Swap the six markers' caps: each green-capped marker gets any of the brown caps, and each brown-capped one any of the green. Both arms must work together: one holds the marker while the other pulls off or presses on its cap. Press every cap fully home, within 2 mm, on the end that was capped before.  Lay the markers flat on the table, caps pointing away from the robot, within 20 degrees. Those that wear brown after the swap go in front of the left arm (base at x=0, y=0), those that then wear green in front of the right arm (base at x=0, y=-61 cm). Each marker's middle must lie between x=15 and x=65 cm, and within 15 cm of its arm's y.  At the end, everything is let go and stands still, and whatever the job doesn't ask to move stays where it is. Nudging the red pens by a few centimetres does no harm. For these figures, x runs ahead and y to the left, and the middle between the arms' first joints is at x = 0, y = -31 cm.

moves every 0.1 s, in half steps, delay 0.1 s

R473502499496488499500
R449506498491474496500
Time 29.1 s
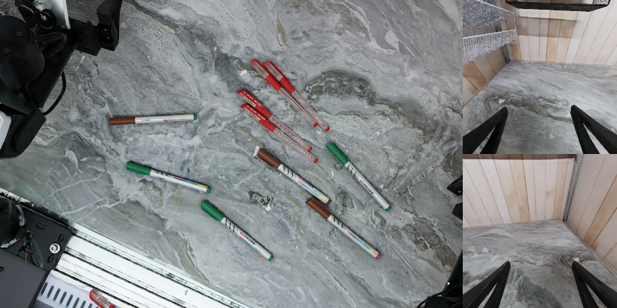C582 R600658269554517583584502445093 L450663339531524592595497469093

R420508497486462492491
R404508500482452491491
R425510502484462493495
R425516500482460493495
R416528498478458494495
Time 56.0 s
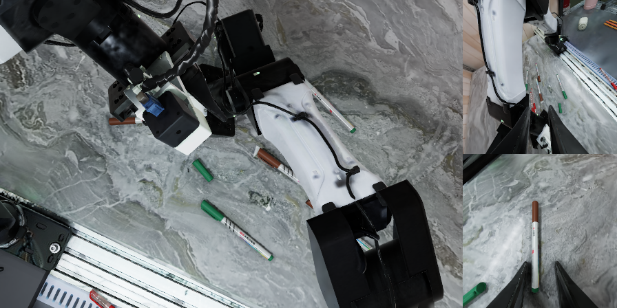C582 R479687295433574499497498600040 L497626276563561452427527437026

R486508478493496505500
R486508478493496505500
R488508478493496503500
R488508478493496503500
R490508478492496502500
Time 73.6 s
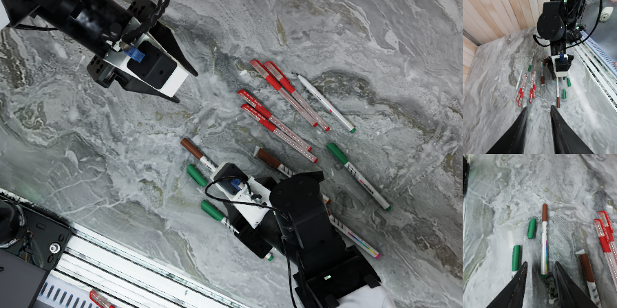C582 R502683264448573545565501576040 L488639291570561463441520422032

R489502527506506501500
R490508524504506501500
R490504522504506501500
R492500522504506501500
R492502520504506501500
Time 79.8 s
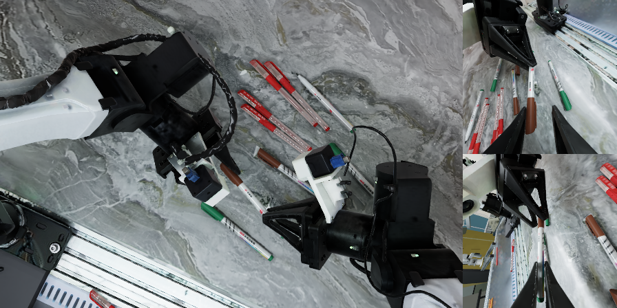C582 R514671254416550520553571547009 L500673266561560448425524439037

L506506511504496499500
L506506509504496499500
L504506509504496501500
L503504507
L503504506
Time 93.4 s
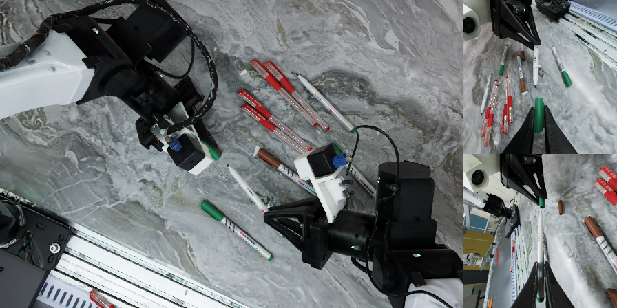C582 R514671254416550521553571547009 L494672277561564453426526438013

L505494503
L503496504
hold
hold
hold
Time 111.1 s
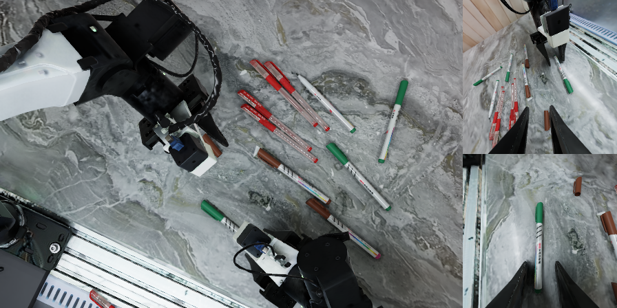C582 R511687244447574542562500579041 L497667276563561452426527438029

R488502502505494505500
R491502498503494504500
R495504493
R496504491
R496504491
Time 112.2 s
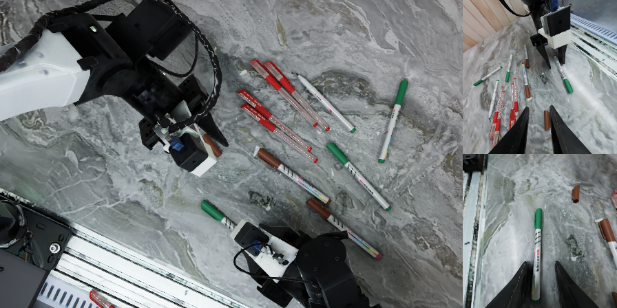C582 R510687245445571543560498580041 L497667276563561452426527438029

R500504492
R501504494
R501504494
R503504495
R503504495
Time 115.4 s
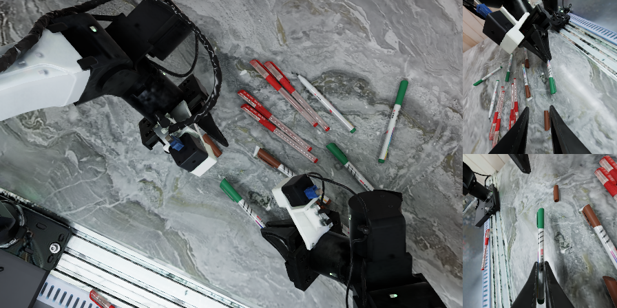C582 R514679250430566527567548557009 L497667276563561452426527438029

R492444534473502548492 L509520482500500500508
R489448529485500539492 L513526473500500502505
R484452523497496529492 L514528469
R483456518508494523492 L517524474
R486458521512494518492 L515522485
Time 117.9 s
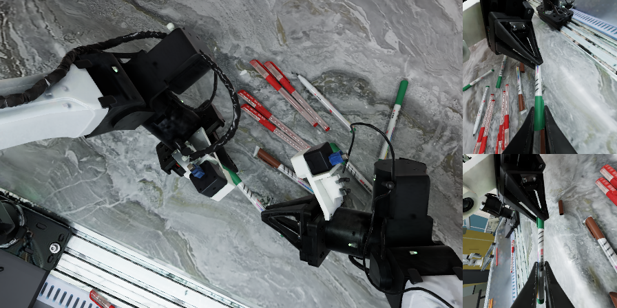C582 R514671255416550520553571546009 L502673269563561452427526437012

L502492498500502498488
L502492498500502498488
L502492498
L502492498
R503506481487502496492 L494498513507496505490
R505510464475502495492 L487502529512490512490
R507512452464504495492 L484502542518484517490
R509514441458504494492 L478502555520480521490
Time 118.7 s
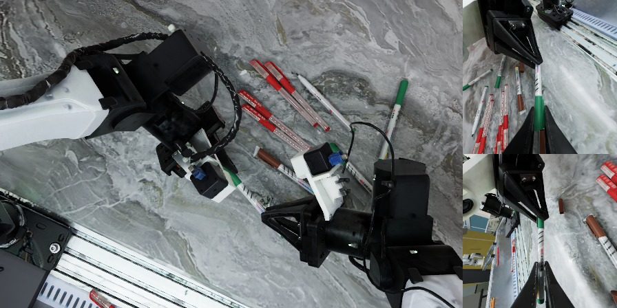C582 R514671254416551518553572545009 L502673268562562453426526437012

R511518431454504493492 L476504564523478524490
R513528420448506492492 L471512571525474526490
R514534416446506492492 L470518575526474528490
R514540412443506490492 L468522577528472527490
R514542412443506490492 L468526577528472527490
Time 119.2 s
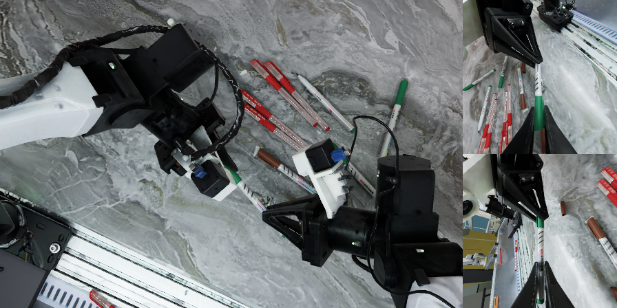C582 R514668255416551518553572544009 L502670269561564453427525437012

R514546412443506490492 L468528577527472525490
R514546412443506490492 L466528580527474525490
R514546412443506490492 L465530582529474525490
R511544429456504492492 L457528582524482518490
R506542446468504494492 L450526581520490510490
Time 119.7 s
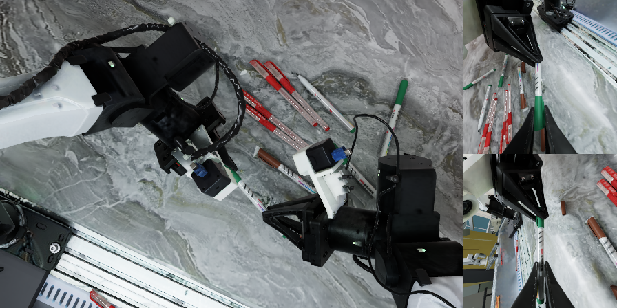C582 R514667255416551518553572544009 L501670269561564453427525437012

R505540462481502496492 L446526578513494506490
R498536480492500500492 L452522556506504497490
R494516509511498502492 L474506513494516489490
R491500528525498501492 L482494493485518485490
R494496520521498502492 L478502482478512494490
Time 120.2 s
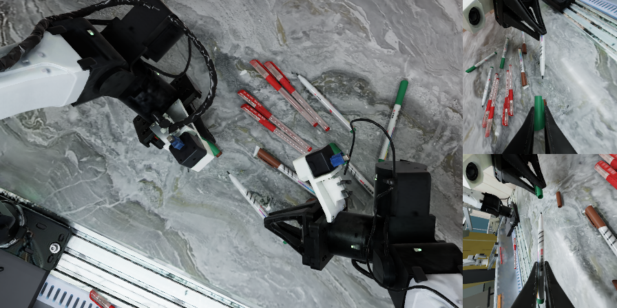C582 R515671254417553518555572542009 L493674279561566456427526437012

R496500509513500502492 L471514475475506507490
R495504497 L460534463468504522490
R496506491 L451548458463502531490
R496508489 L459552465468500526490
R496508489 L466550474477498519490
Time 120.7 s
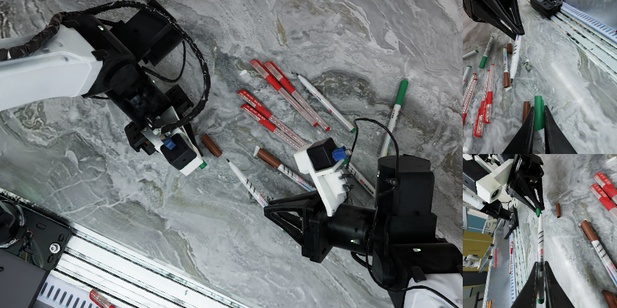C582 R514671256417551521555570547009 L487681274553564445423508436012

R496504491 L477548484485498509490
R497500494 L484548491491498504490
R497498496 L494536499
L496522503
L498508502
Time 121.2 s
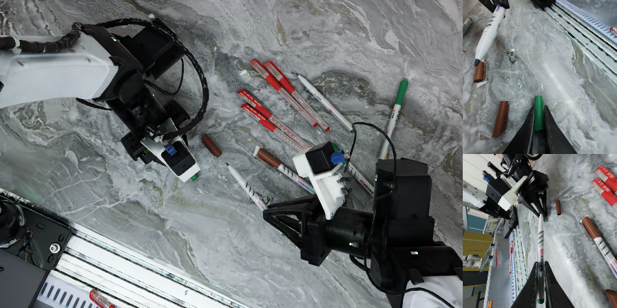C582 R514672255417551521555570545009 L485688271550564441423501436012

L496502501
L494502499496498499515
L491502498496498501515
L492502500496498501513
L491502498
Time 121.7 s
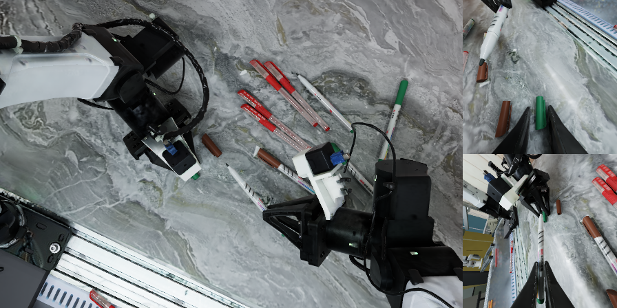C582 R514672255417551521555570545009 L485688272551564442423503436026

L491502498
L491502498
L491502498
L493502497
L501482504503500495500
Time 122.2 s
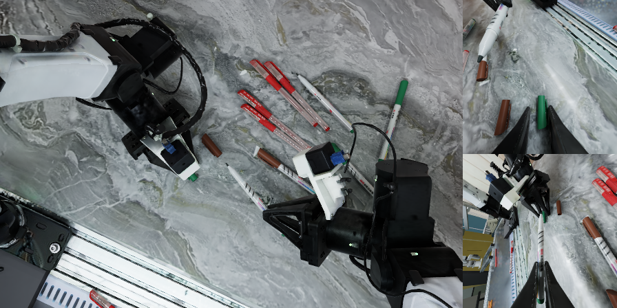C582 R514671255417551521555570546009 L485688272551563442424502435026

L508464511510502490500
L510454512513500485500
L513448514517500484500
L525456526507502495508
L535468536497504505508
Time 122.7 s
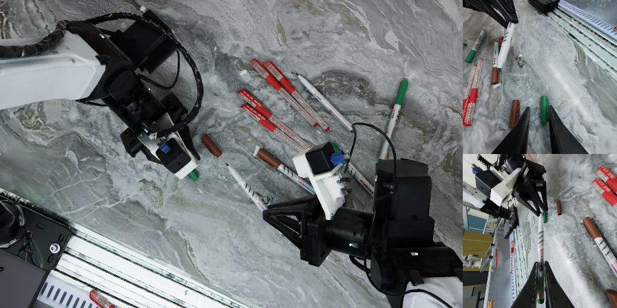C582 R514671255417551521555570546009 L486682274555563446424511436029

L547484544488504510511
L544500536487504515507
L523508516485504515500
L510514500490504510500
L503518495493502505500
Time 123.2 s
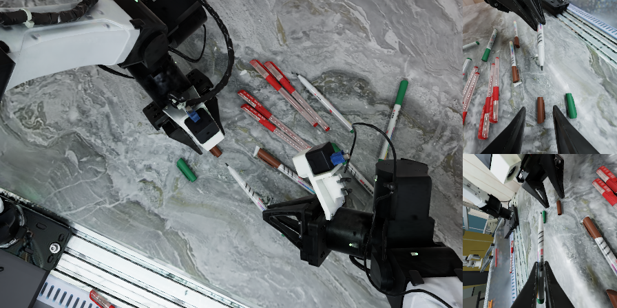C582 R514671255417551521554570546009 L494682281551563441423503437039

L503520493
L505518495
L507518497
L506520499
L506522499
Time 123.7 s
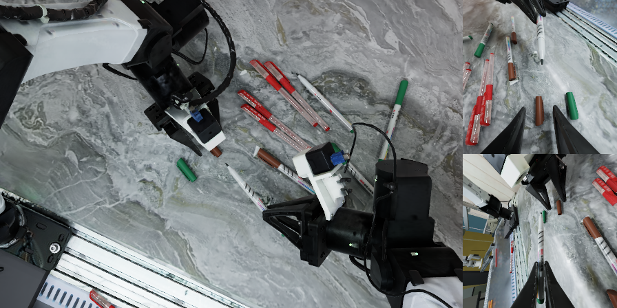C582 R514671255417551521554570546009 L494685281550563440423501437039

L506524497
L506520497
L506512499
L508506498
L508504498
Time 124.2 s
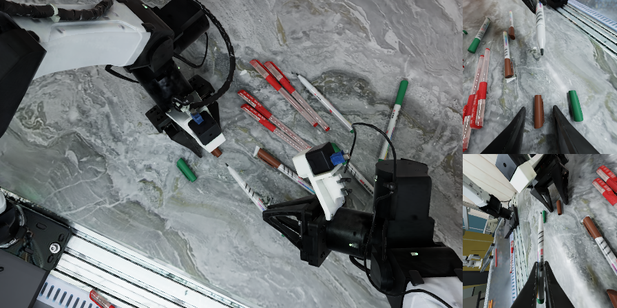C582 R514671255417551521554570546009 L493688281550563440423501437039

L506504499
L506504497
L506504497
L506502497
L504502497
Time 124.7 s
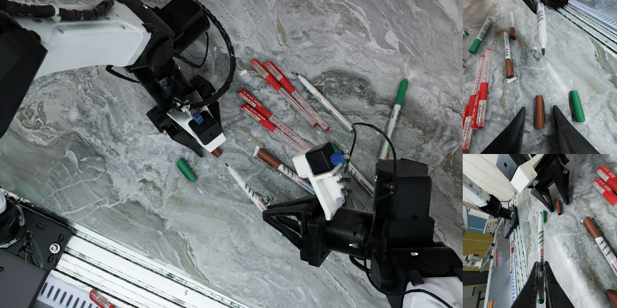C582 R514671255417551521554570546009 L494688281550562440423502437039

hold
hold
hold
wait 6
L500502502502500502460
L500502502502500502460
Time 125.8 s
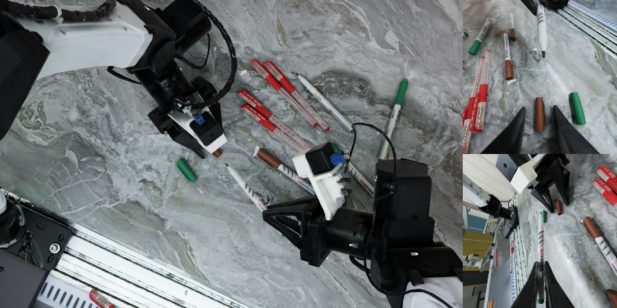C582 R514671255417551521554570546009 L495688281550562440422502437017

L498502500500500502483
L496502501500500502488
L496502501500502502488
L496502501500502502488
L496502501
L496502501
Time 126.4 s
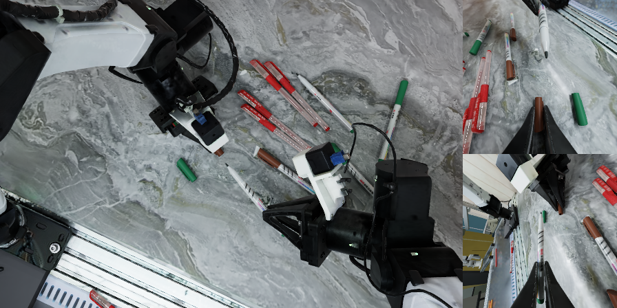C582 R514671255417551521554570546009 L495688281550562440422501437012

L501478506507500495490
L509454513514500489490
L511442514517500484490
L515430515519500482490
L507424507516498477490
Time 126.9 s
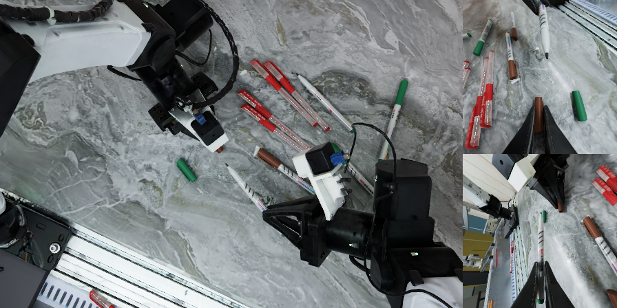C582 R514671255417551521554570546009 L495685283551565444422507438012

L498424498515496473490
L485426485512494469490
L480428479514494467490
L495442485511494471490
L513454491506496477490
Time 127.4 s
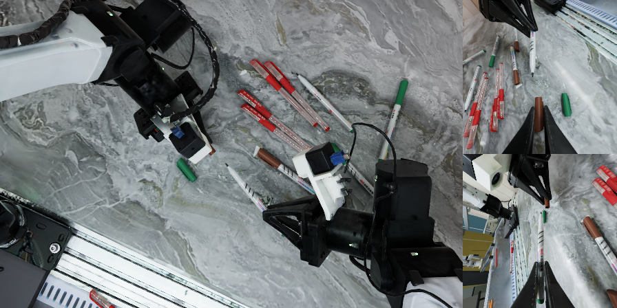C582 R514671255417551521554570546009 L491676279557565451424521438012

L525466493500496480490
L524472487499498484490
L521472484497498484490
L518468488497498484490
L515466495499498484490
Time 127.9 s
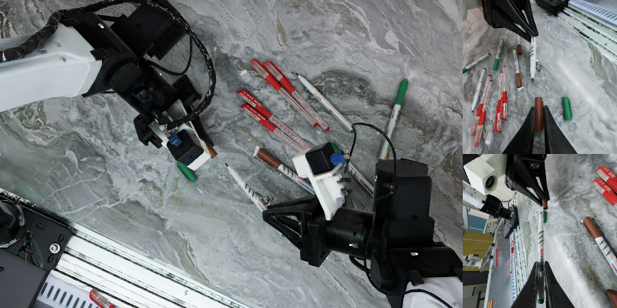C582 R514671255417551521554570546009 L493677278559565453425522437012

L513464495499498484490
L511464494499500484490
L511466494499500484490
L509470494497500486490
L507480495496500491490
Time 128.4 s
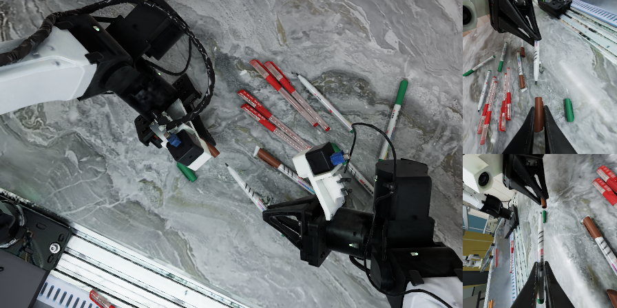C582 R514671255417551521554570546009 L494673278563563454427527437012

L503490495
L501498496
hold
hold
hold
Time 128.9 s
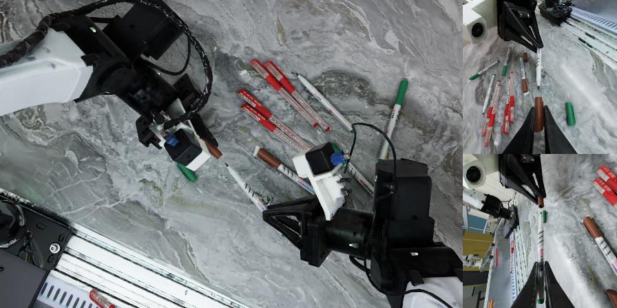C582 R514671255417551521554570546009 L495672278564560453428527436012

hold
L504500497
L509500492
L512500490
L511500492
L506502499
L503502504
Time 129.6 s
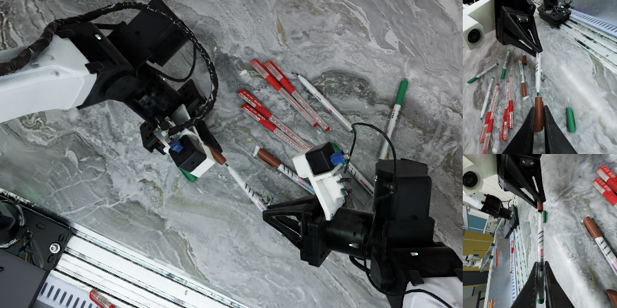C582 R514671255417551521554570546009 L496672275564560452427527437012

L501502504
L501502504
L499502504
L499502504
L499502504
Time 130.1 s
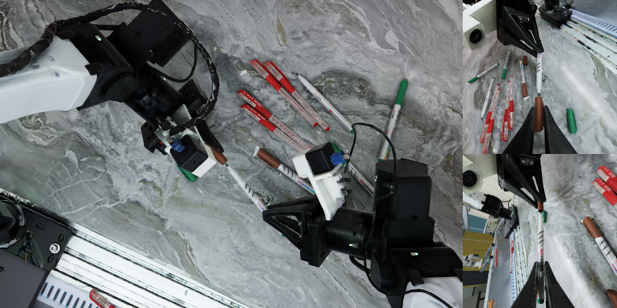C582 R514671255417551521554570546009 L497672276564560452428527436012

L498502502
L498502502
hold
hold
hold
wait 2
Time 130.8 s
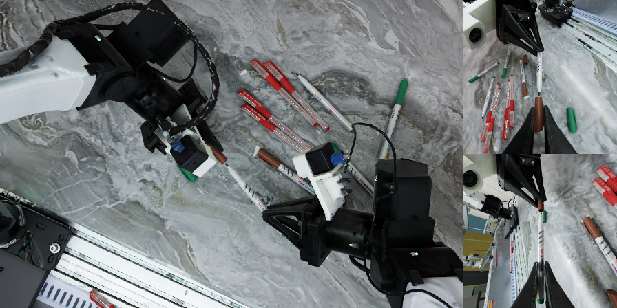C582 R514671255417551521554570546009 L496672276564560453428527436012

L501502496500502500490
L504502489500504500490
L504502487
L503502485500506500490
L502500491
L503500493
L509500492
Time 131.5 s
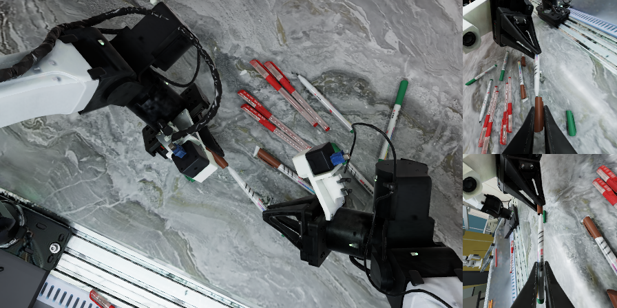C582 R514671255417551521554570546009 L497672274563560451426527438012

L515502491
L520502486
L519502484
L519502484
L517502484
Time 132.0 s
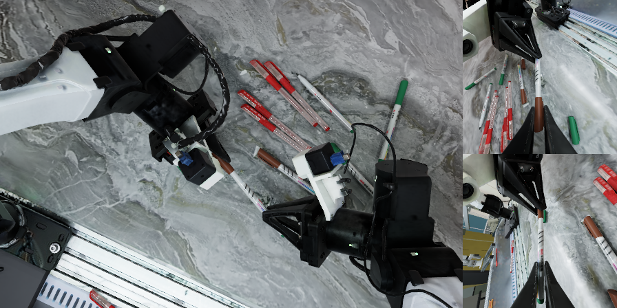C582 R514671255416551520554571545009 L500672271563561451425528439012

R499500504 L516502487
R499498506504500499492 L514500487
R498494513506500501492 L511496484496500499490
R497490519511498502492 L515490481495504495490
R497482529519498503492 L519482472492508489490
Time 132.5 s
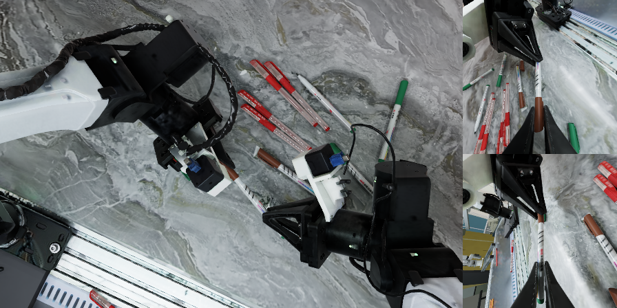C582 R514672254417552520554571545009 L501673270562561451426525438012

R495474540527498503492 L523474463489512484490
R493466550533498504492 L526468454486516480490
R491458561540498505492 L528460446483520477490
R491450571546496505492 L531454437481524475490
R490444577550496507492 L532450431478526472490
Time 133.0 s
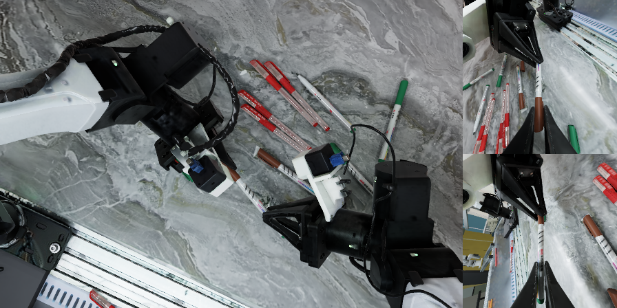C582 R514672255417551521555570546009 L502672269563560451426526437012

R489440581552496506492 L530448425476528472490
R488436588554498506492 L528448423474528472490
R490436587554498506492 L528446425474528472490
R490436585554498506492 L528446425476530472490
R492444573546498505492 L525454438481526475490
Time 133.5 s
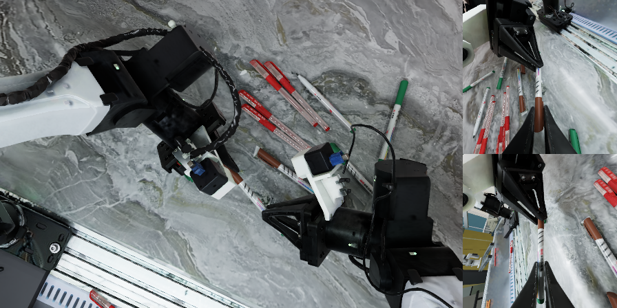C582 R514672255416551521554570547009 L502672268563560451427526437012

R493454560537500503492 L519462452484522479490
R495464548529500503492 L515470462489516484490
R496474533521500502492 L511478473491512487490
R498482523511500502492 L507486484497510493490
R500488512504500501492 L504492491499506496490
R501494504500502500492 L502498498502504500490
R502498498496502499492 L501502504504502501490
R503502493492502500492 L500504508507500503490
R502504491490502500492 L498506511507500503490
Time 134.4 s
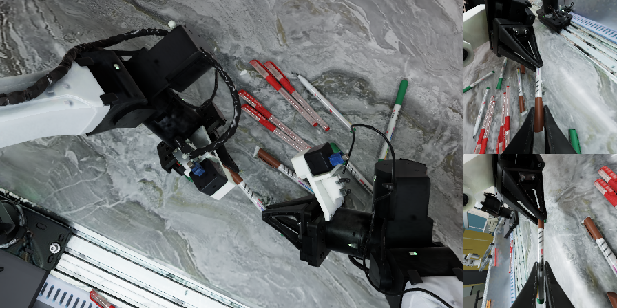C582 R514672255416551520554570547009 L502672268563560451426526438012

R502506489490502500492 L498508513507498505490
R502506489488502500492 L499508515509498504490
R501502496494502499492 L501504506505500503490
R501496504500502500492 L504498499502502500490
R501496504
R501496504 L503498504
R501496504 L503498504
R501496504 L503498504
R500496502 L503498504
R500498502 L503498504
R500498502 L503498504
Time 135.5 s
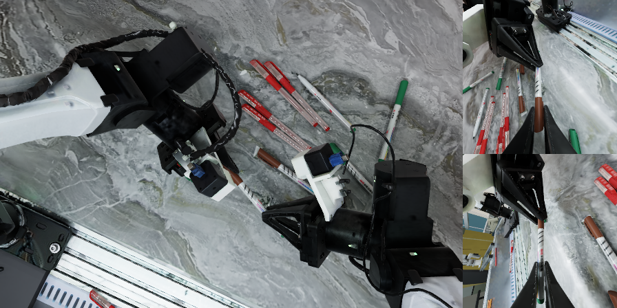C582 R514672255416551520554570546009 L502672268563560451426526438012

L503500504
L503500504
hold
hold
hold
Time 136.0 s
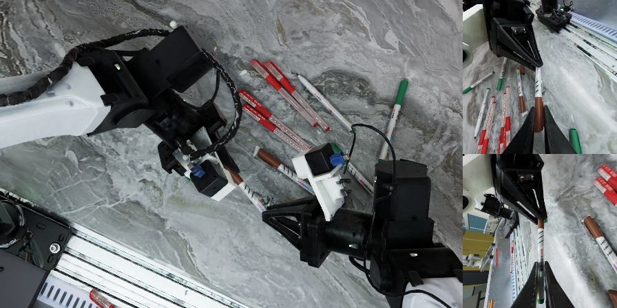C582 R514671255416551521554571546009 L502672268563560451426527438012

hold
L502502502502500500518
L502502502500500500518
L500500502500500500515
hold
hold
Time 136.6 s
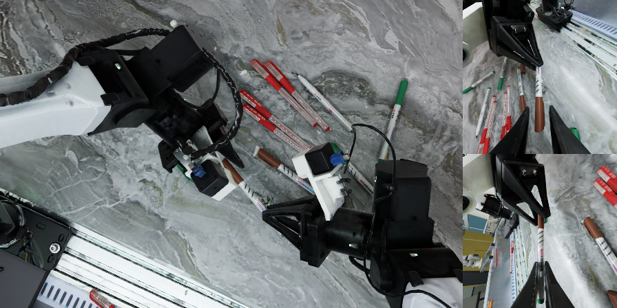C582 R514671255416551521554570546009 L503672269563561452426527439029

hold
L485488515
L470474534498498500500
L455464551498492500500
L445460555498488498500
L442456548496486499500
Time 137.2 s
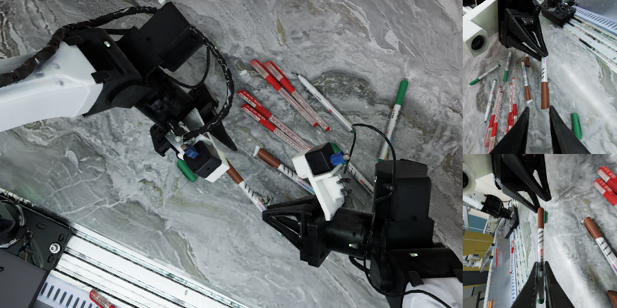C582 R514671255416551521554570546009 L498670278564563456429527435029

R492500514499504496492 L442454548495482497500
R484498525500510490492 L443454552497478494500
R479496537502516487492 L443458554497476494500
R487492539504518489492 L458466535495482495500
R488486553508522486492 L460468534495482495500
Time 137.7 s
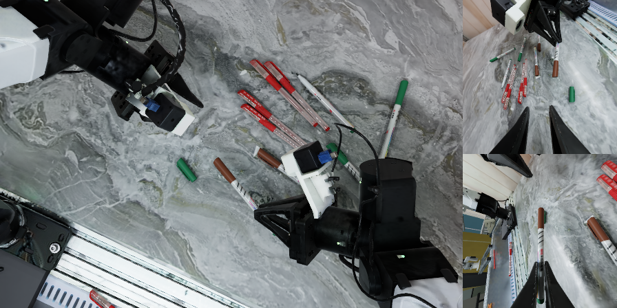C582 R510672256420555522559568543009 L486664291571563468441527424029

R483484562509526484492 L457466541495480495500
R475482570510530480492 L449460554497474494500
R483482562509526484491 L461462540498480492500
R488484565509530484492 L462462538498480492500
R487486570509532482492 L459462540498478492500
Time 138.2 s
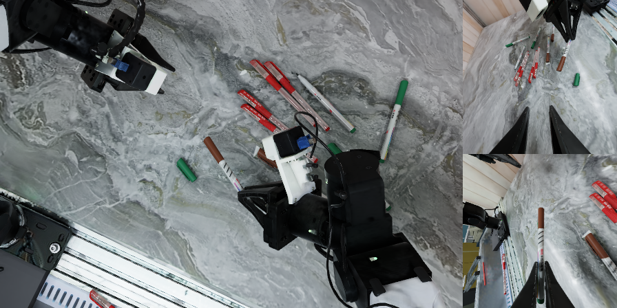C582 R506671264429563532570560538009 L478661301575563478453527416029

R479488573508532480492 L452460556499472494500
R486492564507528484492 L463462542499480494500
R490498565505530483492 L465464539499480494500
R488500565504532481492 L459464542497476494500
R479498571506534478492 L449464554497472494500
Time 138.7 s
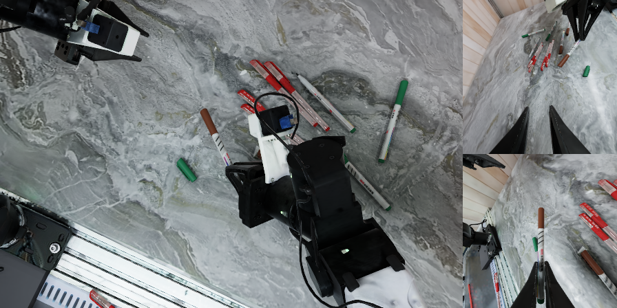C582 R501670272440568542580552531009 L470657312578562491467528410029

R488500555505528483492 L464468537497480494500
R488506563506534478492 L471472532495482495500
R483512572505540473492 L473478528493482493500
R484510564504534479492 L478484523491484494500
R485512568506538477492 L488490510493488493500
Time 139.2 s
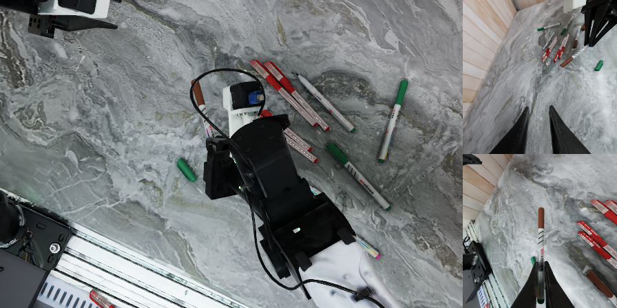C582 R492670283456573553590539520009 L461652322579562505481531407029

R490516573507544472492 L500494498491496494500
R496514564505538475492 L503496493493498495500
R487520561505538473492 L503496493493498495500
R492524567507542470492 L503496495493498495500
R495522560505536475492 L501496496493498495500
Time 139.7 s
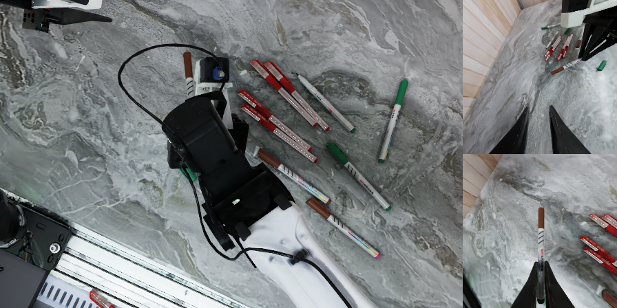C582 R486672294477576561596526504009 L461652323579561505483530406029

R494528556505536473492 L501498496495498497500
R497530558504540469492
R489528569508544468492
R489534561506542466491
R503536546504540467491
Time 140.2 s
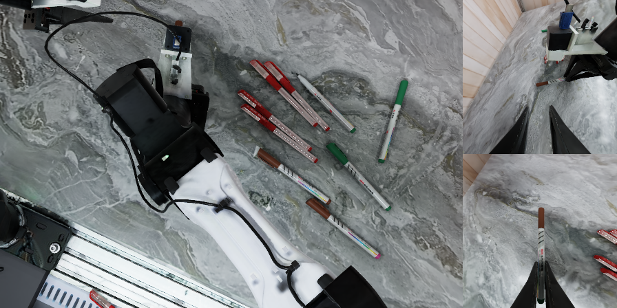C582 R477676307499575567598513487009 L461651322580560504484528405029

R510534543504540467492
R520540529503532471491
R524546518501526475491
R529546505500518480491
R525540505501514484491
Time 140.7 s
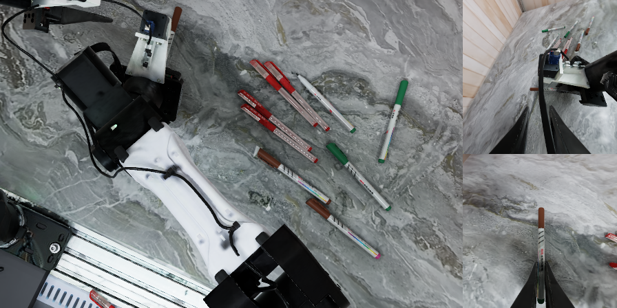C582 R475682313517573566596502473009 L461651322580560504484528405029

R519532504502510489491
R516528507504508491491
R514528508504508491491
R514530508505508493491
R513532506503508493491
